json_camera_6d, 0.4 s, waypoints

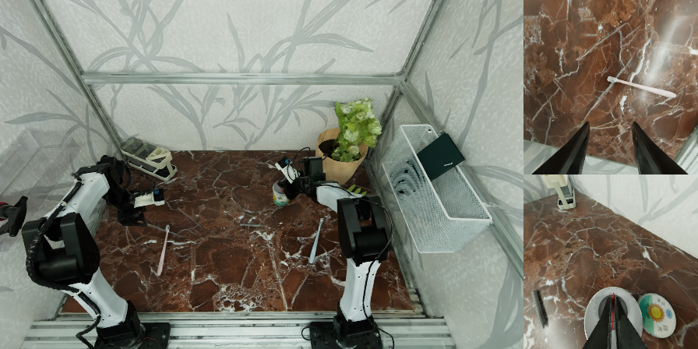R 74 35 996, -61 -3 79, 67 -56 49, 4. L -402 143 878, 19 57 80, 31 73 -60, 56. Camera 887, 0 -64 -77
{"right": {"position": [0.074, 0.035, 0.996], "rotation": [-0.428, -0.827, -0.365, 0.666, -0.561, 0.491], "gripper": 0.004}, "left": {"position": [-0.402, 0.143, 0.878], "rotation": [0.930, -0.365, 0.037, 0.312, 0.734, -0.604], "gripper": 0.056}}

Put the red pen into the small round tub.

{"right": {"position": [0.076, 0.037, 1.001], "rotation": [-0.424, -0.832, -0.358, 0.672, -0.554, 0.491], "gripper": 0.019}, "left": {"position": [-0.402, 0.143, 0.878], "rotation": [0.930, -0.365, 0.037, 0.312, 0.734, -0.604], "gripper": 0.057}}
